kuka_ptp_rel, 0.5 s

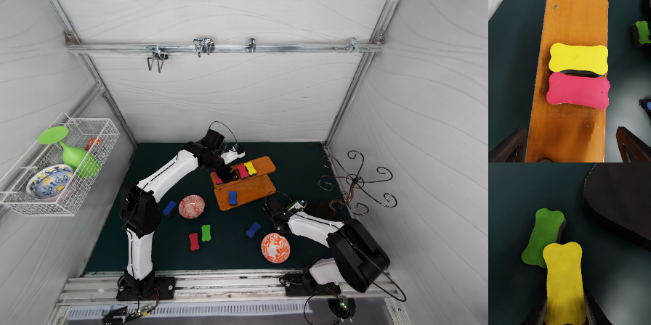R joints 33 79 31 -28 37 74, 249 -266 35, 49 -40 -78, -71 -70 -8, 30. L joints -31 118 110 -52 18 28, 409 -7 185, 25 -53 -81, -90 -43 0, 89. Camera -131 -45 879, 64 -2 -76, -2 -100 1

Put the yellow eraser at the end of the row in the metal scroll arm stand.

R: PTP_REL {A1 -0.16, A2 0.56, A3 -0.48, A4 0.42, A5 -0.55, A6 -0.79}
R: GRIP(16.9)
L: PTP_REL {A1 -0.10, A2 0.29, A3 0.06, A4 0.67, A5 0.42, A6 0.31}
L: GRIP(88.8)
